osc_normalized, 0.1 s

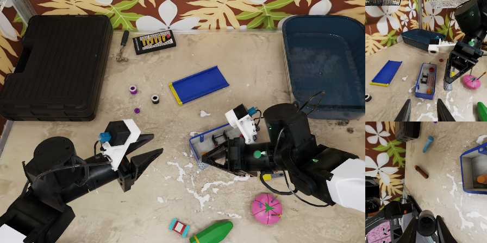R 233 -8 125, 9 87 -48, 14 -49 -86, 26. L 238 110 193, 55 -80 -24, -82 -57 1, 34. Camera 18 24 703, 47 5 -88, 3 -100 -4

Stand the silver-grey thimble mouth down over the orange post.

[0.016, -0.003, 0.023, 0.069, 0.035, 0.004, 0.57, -0.036, -0.089, 0.009, 0.002, 0.001, -0.051, 0.28]
